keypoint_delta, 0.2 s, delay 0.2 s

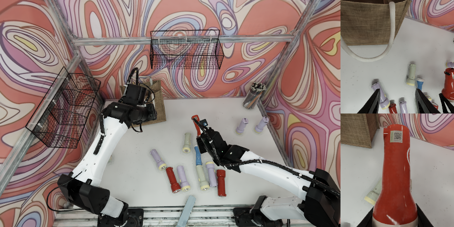R 144 702 415, -17 58 79, 95 -13 30, 49. L -107 584 465, 22 78 58, 94 -32 7, 52. Camera 882, -2 78 63, 100 2 0

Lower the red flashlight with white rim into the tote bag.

R455503515521459528438468506 L514494522519502480516517472
